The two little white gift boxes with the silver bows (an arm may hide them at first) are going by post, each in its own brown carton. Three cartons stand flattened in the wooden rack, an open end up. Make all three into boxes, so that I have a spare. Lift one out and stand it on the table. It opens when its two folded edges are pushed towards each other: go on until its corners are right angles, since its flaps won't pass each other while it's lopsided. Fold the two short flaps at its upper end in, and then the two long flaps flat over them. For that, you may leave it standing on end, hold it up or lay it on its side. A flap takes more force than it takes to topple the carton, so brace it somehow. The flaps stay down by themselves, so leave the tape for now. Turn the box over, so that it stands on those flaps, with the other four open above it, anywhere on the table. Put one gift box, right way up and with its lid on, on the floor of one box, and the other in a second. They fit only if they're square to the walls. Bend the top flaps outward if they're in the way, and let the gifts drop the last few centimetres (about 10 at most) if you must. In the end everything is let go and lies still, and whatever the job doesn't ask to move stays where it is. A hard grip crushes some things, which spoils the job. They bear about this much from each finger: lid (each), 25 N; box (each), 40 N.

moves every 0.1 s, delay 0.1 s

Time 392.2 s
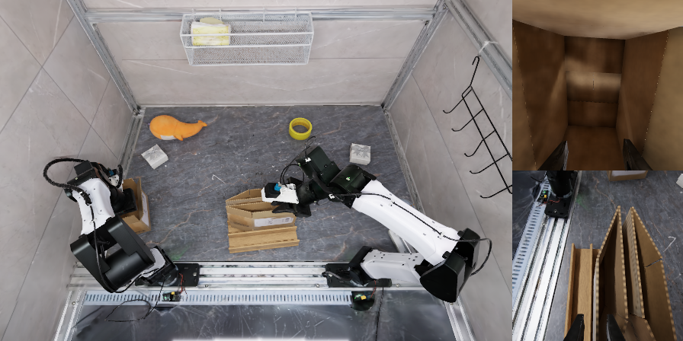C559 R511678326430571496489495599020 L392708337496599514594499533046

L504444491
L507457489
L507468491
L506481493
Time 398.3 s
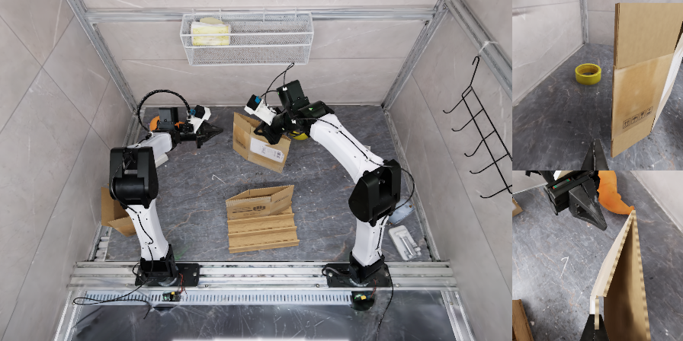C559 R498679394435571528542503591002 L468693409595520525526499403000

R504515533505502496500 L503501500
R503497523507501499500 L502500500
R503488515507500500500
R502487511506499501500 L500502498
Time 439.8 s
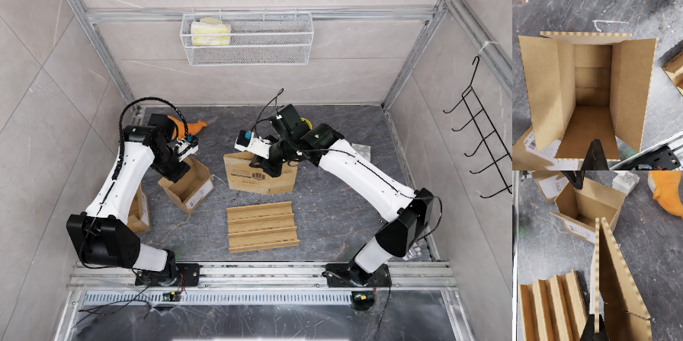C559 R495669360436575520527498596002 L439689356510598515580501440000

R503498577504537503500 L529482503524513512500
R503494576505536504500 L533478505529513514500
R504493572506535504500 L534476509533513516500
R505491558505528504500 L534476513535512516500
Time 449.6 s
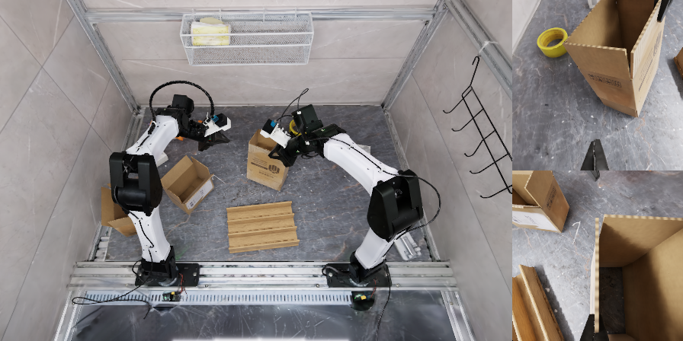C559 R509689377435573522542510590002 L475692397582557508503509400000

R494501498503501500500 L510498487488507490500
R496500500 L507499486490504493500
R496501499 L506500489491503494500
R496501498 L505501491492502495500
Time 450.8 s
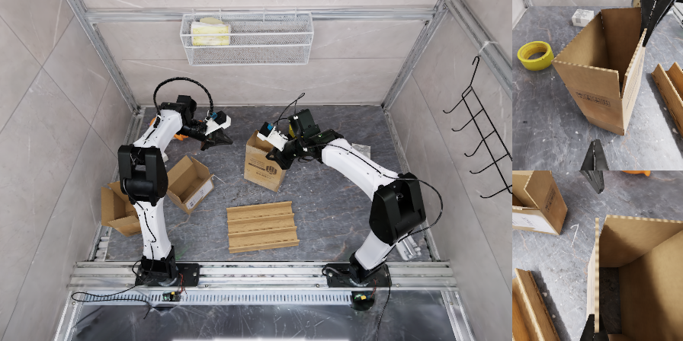C559 R508689377436572525543508590002 L477692393587550497497499400000

R497502494502500499500
R494503488503500498500
R492505484506500497500
R493505486508501496500
R495505490509502496500
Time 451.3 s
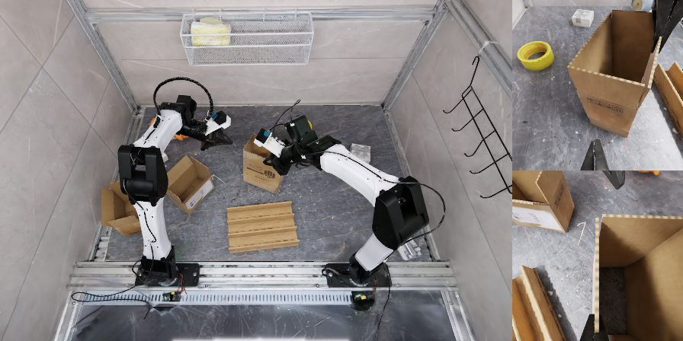C559 R505691371436573526541504591002 L477692393587550497497499400000

R497504495509503497500
R499502501507503498500
R501500505505503498500
R502500507503503499500
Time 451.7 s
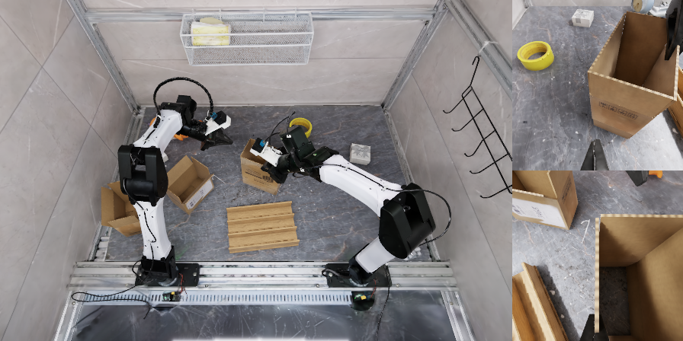C559 R504692368438572530541497591002 L477692393587550497497499400000

R502500506502503499500
R501500504501502499519
R501500503501502499519
R500500502501501499512
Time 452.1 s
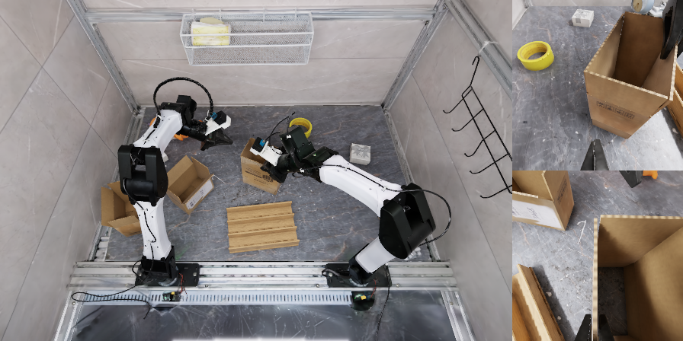C559 R504692369439572532543496590019 L477692393587550497497499400000

hold
R507493497
R514486493
R522476488
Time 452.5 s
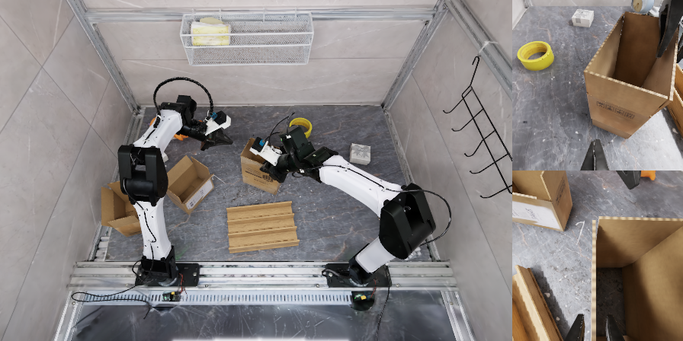C559 R504690368439572533543495590019 L477692393587550497497499400000

R528472483
R537477492502500497509
R541482500506499496509
R544492515512497495520
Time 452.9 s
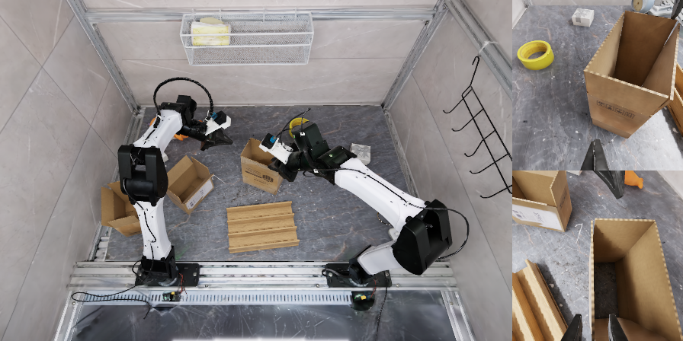C559 R514680366439569539546490588027 L477692393586550497497499400000

R545501524517496494516
R541511528519495493521 L509499496
R535513531521494493513 L517499492
R518515524517493496508 L524498488
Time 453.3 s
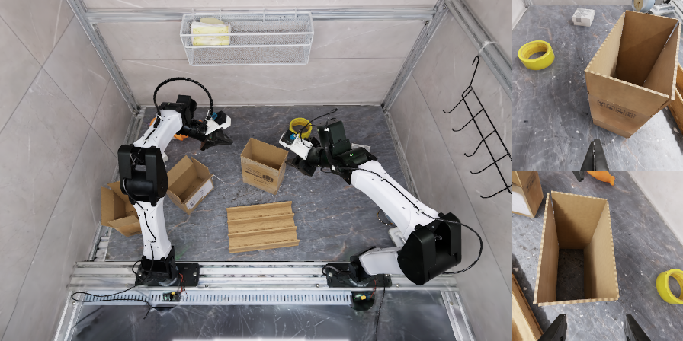C559 R529682374444566550546474585055 L478692393586550498497500400000

R504517517513494498500 L529498484
R490512512508494499500 L526499487
R484507512505496500500 L521500491
R479504513503496500500 L518503493498497499500
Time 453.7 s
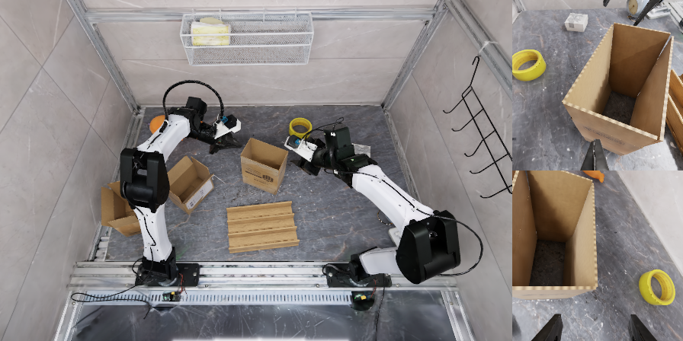C559 R530686378444562555542464583056 L487691388586550496495501400000

R479503514 L518504493498497500500
R481504515 L519506492
R482503516 L519507492
R484507515 L517511492
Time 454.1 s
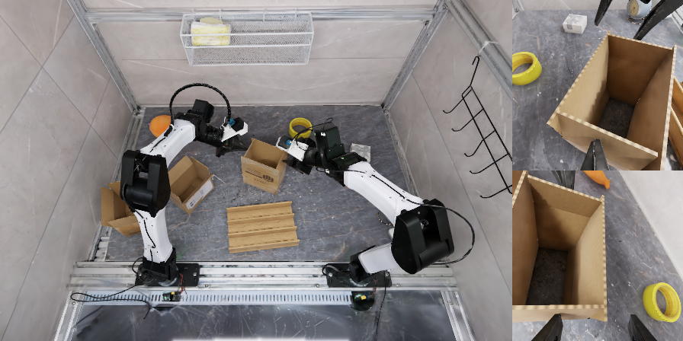C559 R524688380442561554539463584056 L492692386586551497497500400000

R486511515 L515514493
R489513513 L512517495
R491515512 L509518496
R494512509 L506513497
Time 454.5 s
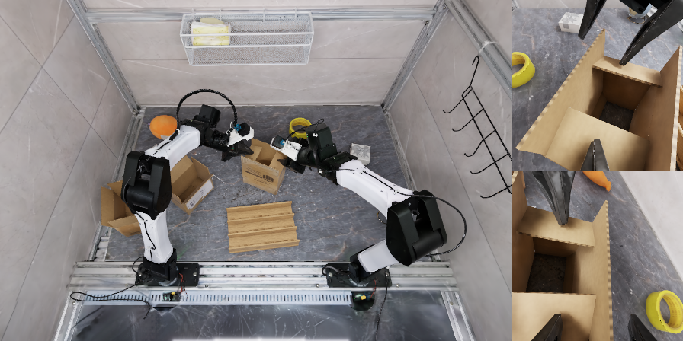C559 R520691382442560554539462584056 L496697384586550497497499400000

R497511506 L504509498
R499511503 L503507497
R500511502497501499500 L502507496
R500512501497501499500 L501507496
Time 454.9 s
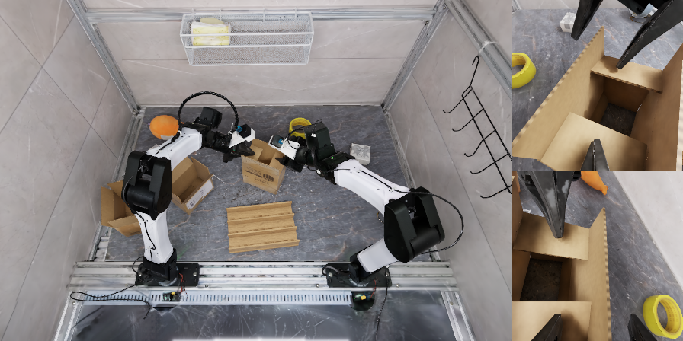C559 R519691384441559556540461583056 L497697385587550498498501400000

R500511501497501499500 L501507496
R501508500 L501506495
R501505499 L501506495
R501503499 L501506496
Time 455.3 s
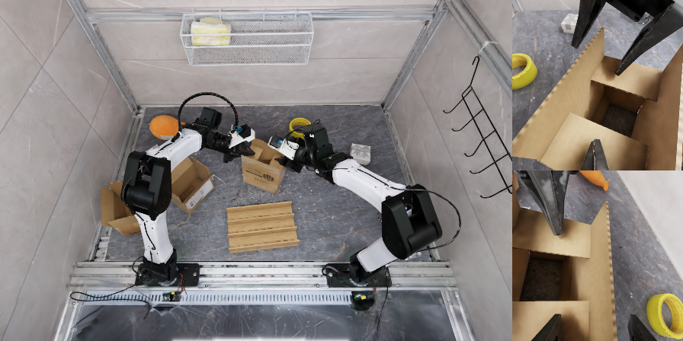C559 R519693384442560555541463583056 L497697385587549499498502400000

R501503499 L500506497
R501502499 L499506497
R501502499 L499506497
R500502499 L499506497
R501502499 L499506497
R501502499 L499505498
R500502499 L499505498
R500502499 L499505498
R501502499 L499505498
R501502499 L499505498
R500502499 L499505498
R500502499 L499505498
R501502499 L499505498
R501502499 L499505498
R500502499 L499505498
R500502499 L499505498
R499501498499499499460 L499505498
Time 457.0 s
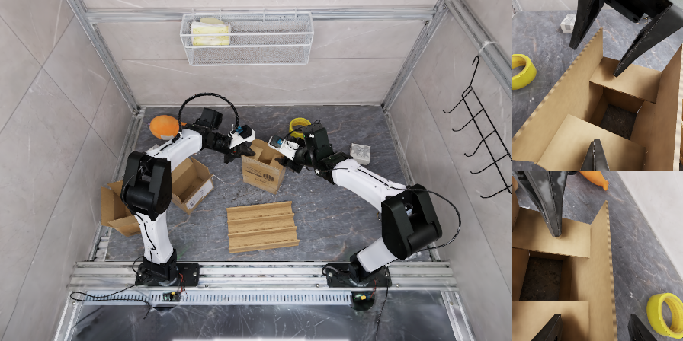C559 R519693384442560555541463583056 L497697385587549499498501400000

R498499496499498499460 L499505498
R497496498501498500469 L499505499
R496491500503498501489 L499505500
R496490501503498502500 L499505500
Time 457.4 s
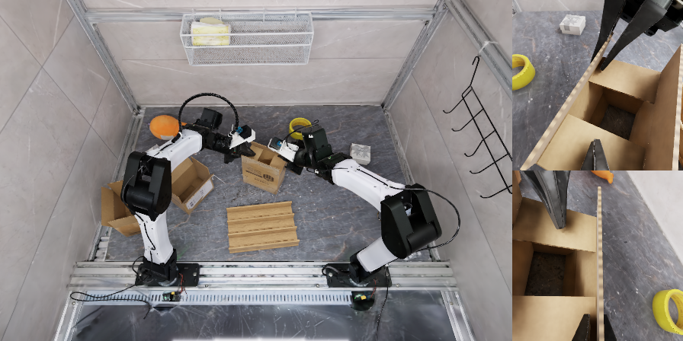C559 R520695383444563554540464584003 L497697384587549498498501400000

R495491500502497502500 L499504500
R495491500502497502500 L495495502
R495491500502497502500 L492486503
R495491500502497502534 L478471501
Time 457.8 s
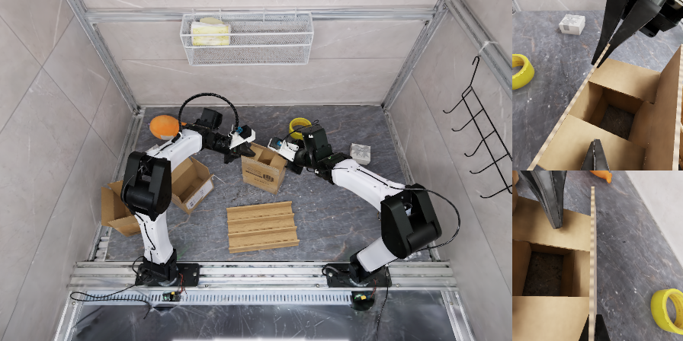C559 R519695383444563553540464584003 L497697384587549498498499400000

R496489501503498502534 L465457502
R496479500503499502519 L456446503505500497500
R496473496 L454436504510501494500
R494458493500500500500 L465437501512502493500
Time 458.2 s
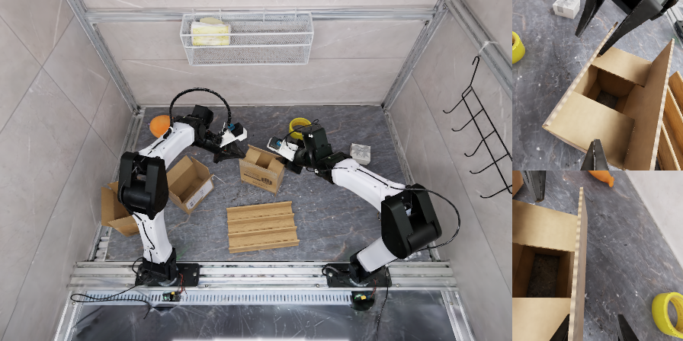C559 R518694382443563552538465586036 L484694382583556494501488401000

R493444492500500500500 L477440499513503492500
R491452494493502497500 L490448500514503491500
R491471494485505493500 L498454503514503490500
R491493493477507489500 L501458507515502490500
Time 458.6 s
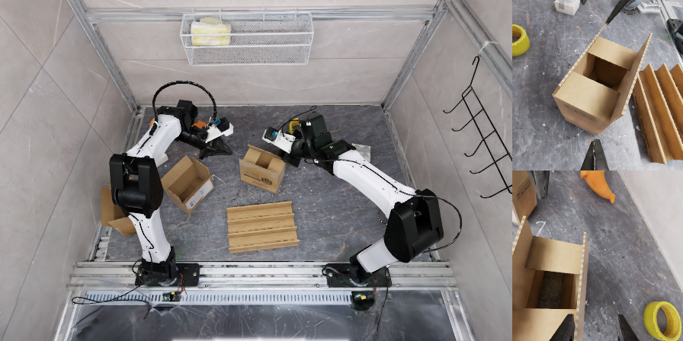C559 R513676381441564549536466587036 L478689379582557491499486401000

R493512492471508486500 L503458510516501490500
R496519490468508485500 L503458512516501490500
R498515488469508485500 L503458513516500490500
R497510487471508485500 L504462511515500490500
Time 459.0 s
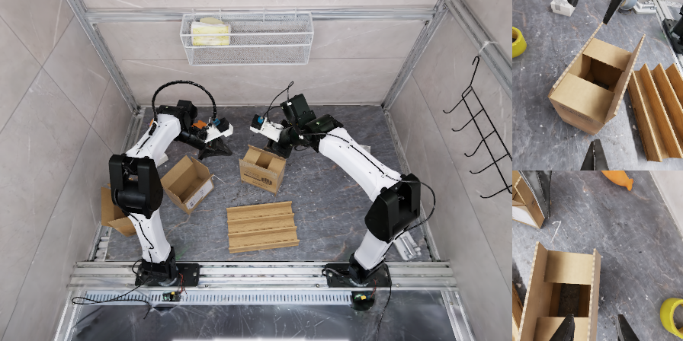C559 R506677382450581531536486592036 L478685380583555493498490401000

R497508485471508485500 L503474508510500492500
R501515485476507487540 L502488506505500495500
R507523485481506489540 L501499505
R512522485486505491540 L500504503
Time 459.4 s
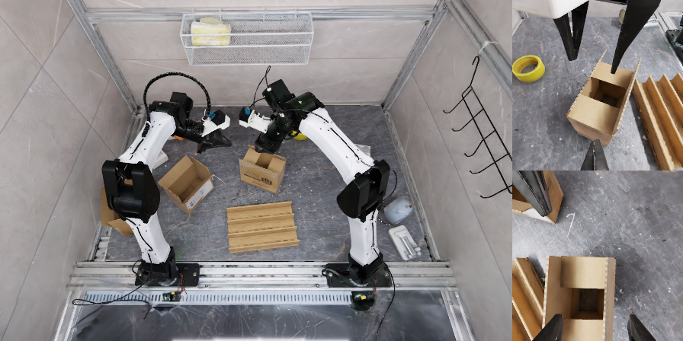C559 R503679380460590514539503592075 L479677381587550498497500400000

R508512492492504494520 L500505502
R504506497496503497511 L500506501
R502503500498503498500 L500506501
R501502502 L500506501
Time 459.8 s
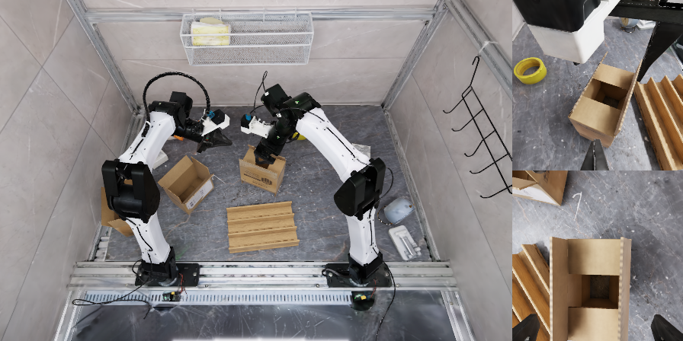C559 R504682378463593509540507591094 L479677381587549498497501400000

R501502502 L500506501
R501502503 L500505501
R501502502 L499503500
R501501502
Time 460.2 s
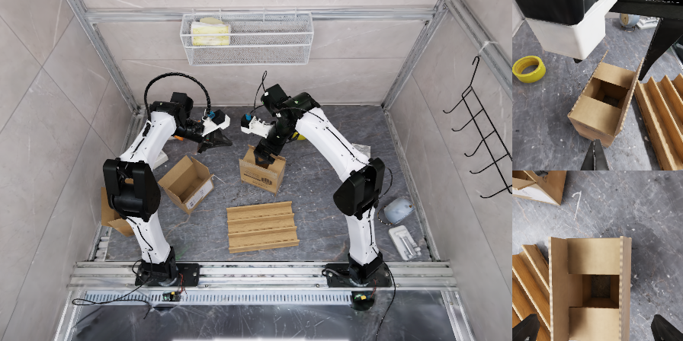C559 R504682378464593508542508591094 L479678382587549497497499400000

hold
hold
hold
hold
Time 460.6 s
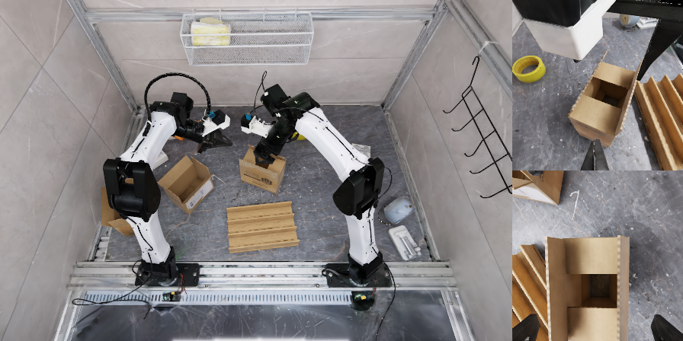C559 R505682378465593509542507590094 L479678382587549497498499400000

hold
R497500495501499500500 L499500502499498499500
R494501489 L498498504498495498500
R494501490 L497497507495490496500
R497498492 L497495509493486494500
R501491498503500502500 L496488509491483491500
R503491500503501502500 L496478511492480488500
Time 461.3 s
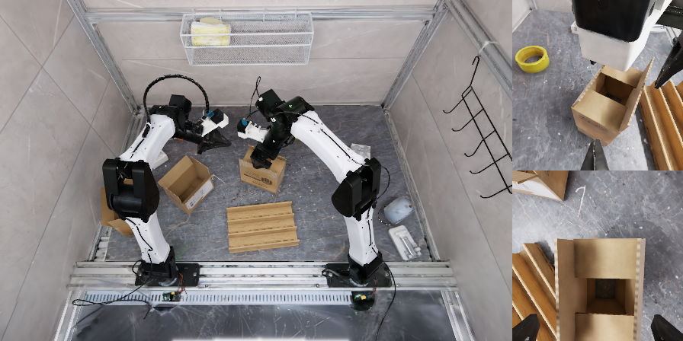C559 R502685376466594507541508591094 L477682384588548503510489401000

R503500499503501502500 L496472511491479485500
R503508499503501502500 L496470511490479483500
R502512500503500502500 L495468509489480481500
R500512503504500503500 L494467507489482479500
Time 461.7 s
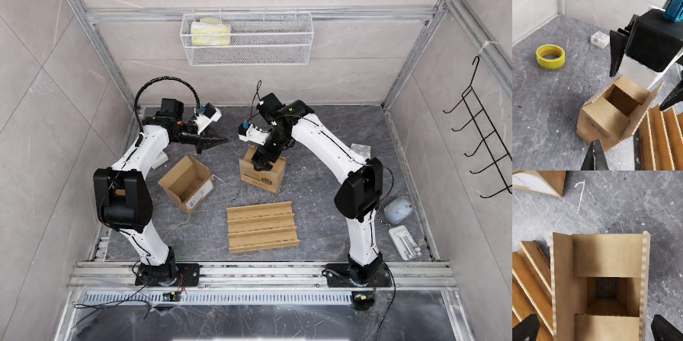C559 R503690374467594506542509591094 L474678386590539518530473408000

R498504505504500503500 L493465502489484478500
R499497504504500503500 L493463499489485477500
R501490509504500503500 L493461493489488476500
R505490513503500503500 L493460488489490476500
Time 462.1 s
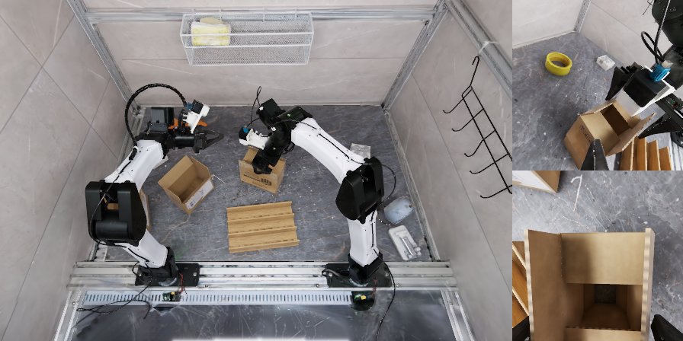C559 R503693375467594507542508591094 L471673386592525529538450422000

R505492511503500502500 L492459482489492475500
R504494509 L492460476489494475500
R503500504501499501484 L492461468488497476500
R501503503501499501484 L493461463488499476500
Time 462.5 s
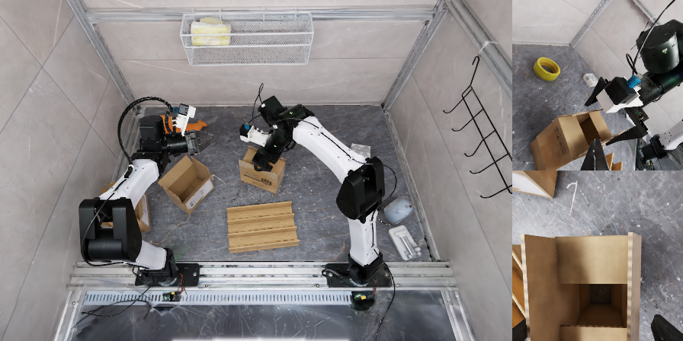C559 R504691377466593509542507590088 L468667380593509535530428438000

R501505503501499501478 L494464456488501478500
R501508502501499501486 L495468451488503479500
R502510501501499500480 L496473453490504482500
R502510501502499500487 L497476456492504485500
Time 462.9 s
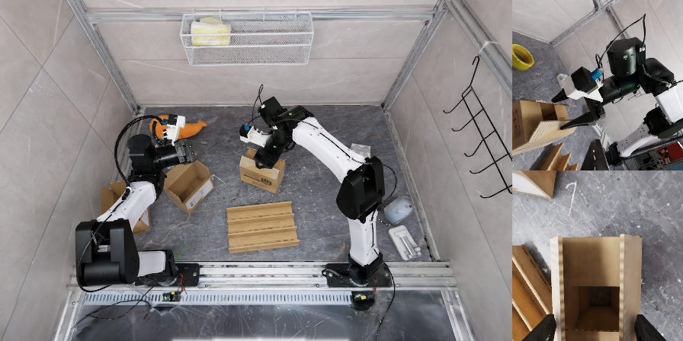C559 R503693377465593510542506590060 L466662367594496534513412453000

R502509500503499500482 L498480465495503489500
R502508499503499499488 L499483471498502491500
R503505499503499499486 L500486481501501495500
R503504499502499499492 L500490488503500497500
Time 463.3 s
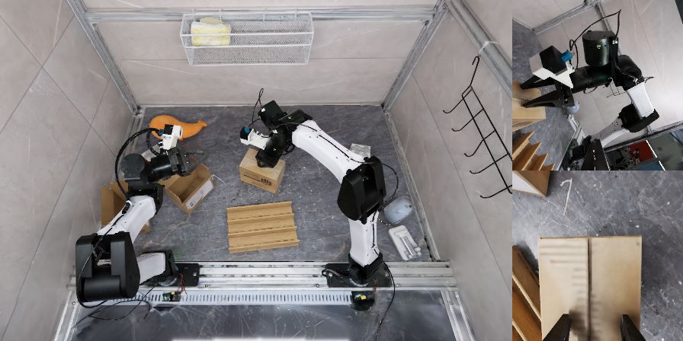C559 R503696378466593512543505590041 L465659359595491531504408461000

R503503498501499499492 L500491492505499498500
R502503496 L500492494505498499500
R502503495 L499494495505498499500
R502503495 L499495495505498499500
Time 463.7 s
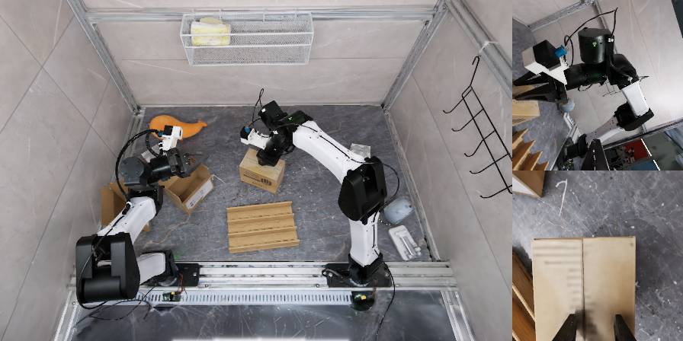C559 R504696379466593514543503590032 L465658357595489530502408462000

R502503495 L499496497505498499500
R502503495 L499496499503498499500
R502503495 L499496500502498499500
R502503495 L499498501
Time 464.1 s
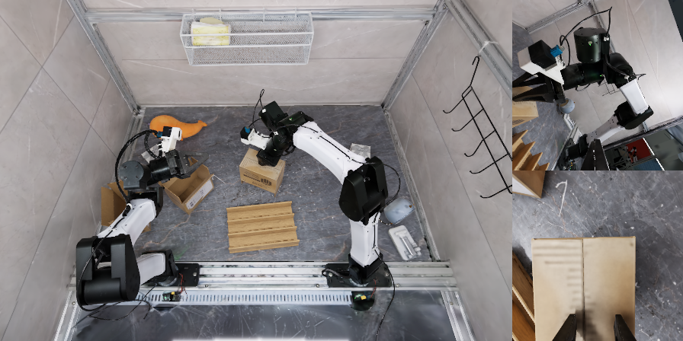C559 R504696379465593514543502590032 L465657356595488530502409458000

R501498494500499499500
R500494493501499498500 L500501502
R498489491
R497484491
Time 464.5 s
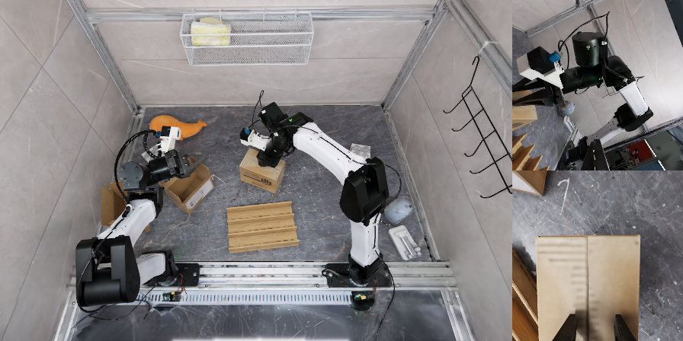C559 R504696377467593514541501591032 L465656356594487531502409458000

R498484495501501500540
R499484500502501501540
R499485505503502502540
R499485508504503503524
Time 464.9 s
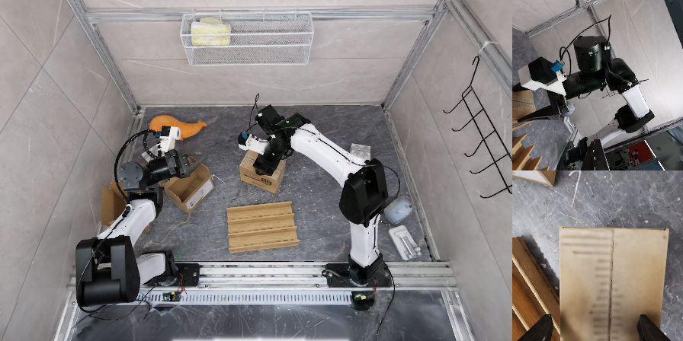C559 R503696373469594511539503592080 L465656356594487531501409458000

R499485508504503503515
R499486508504503503500
R499486508504502503500
R498487507504502503500
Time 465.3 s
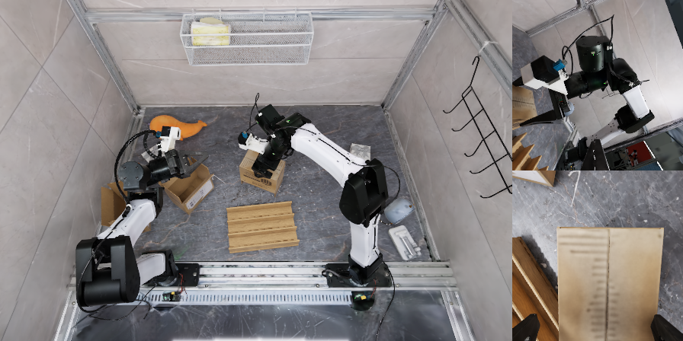C559 R503695374469594512540502591094 L465657356594487532501409459000

R498491505503501502500
R499496503
R499500503
R499501502
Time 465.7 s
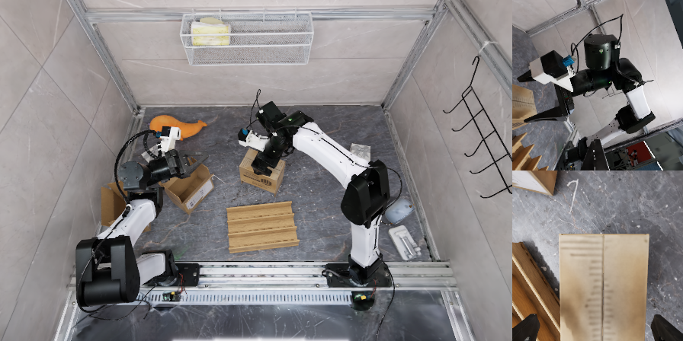C559 R503692374467593514541500591094 L465657356594487532501409459000

R499501502
R499501501
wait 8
R500502503
R500502506499501500500
R500502506
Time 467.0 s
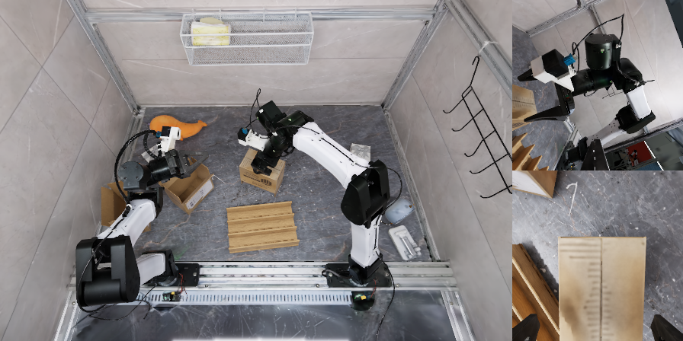C559 R502690375466593516541499591094 L465657357594487532502409459000

R501506504
R502511501497501498500
R503513499496501497500
R503513499496501497500
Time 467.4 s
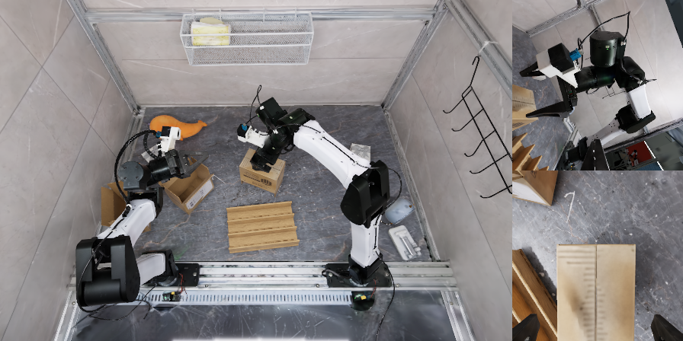C559 R502689377465592517541499591094 L465657357594487532502409459000

R503511499497501498500
R502507499
R502502499
R501502499
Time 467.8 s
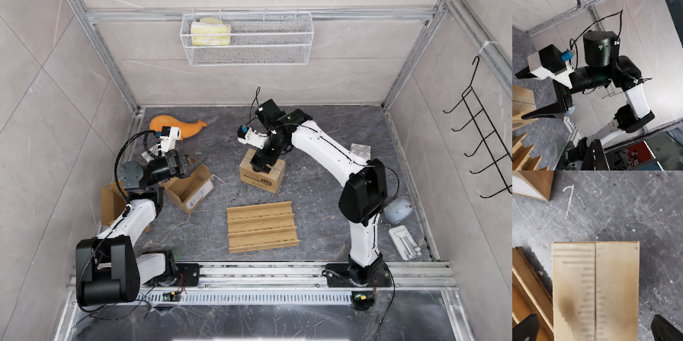C559 R502692377467593515542500591094 L465657357594487532502409459000

R501502498
R501502498
hold
R500498500
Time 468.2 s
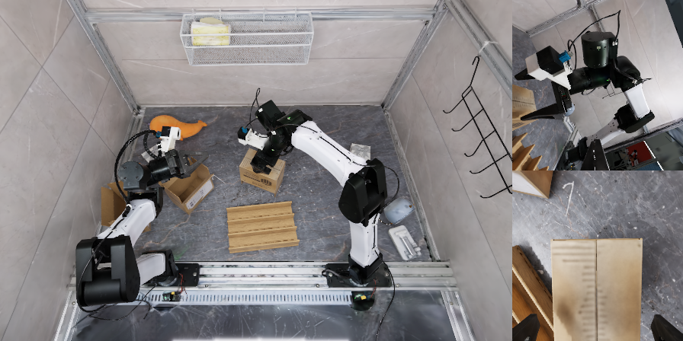C559 R503693376468594514542501591094 L465657357594487532502409459000

R499497501
R499497501
R500497501
R500497501
R500505500
R500512500
R501520500
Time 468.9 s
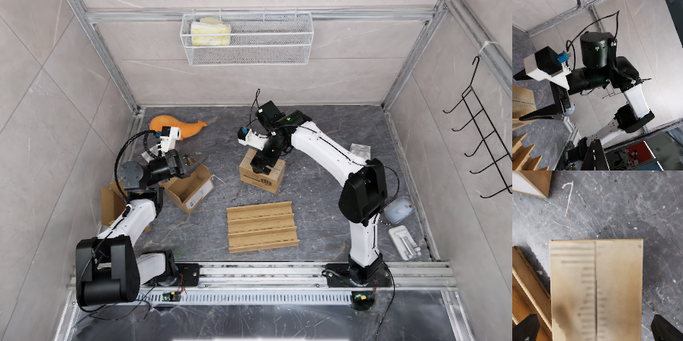C559 R503696376468594514542501591094 L465657357594487532502409459000

R499521501
R498516503503500502500
R497510504503500502500
R496500505504500503500
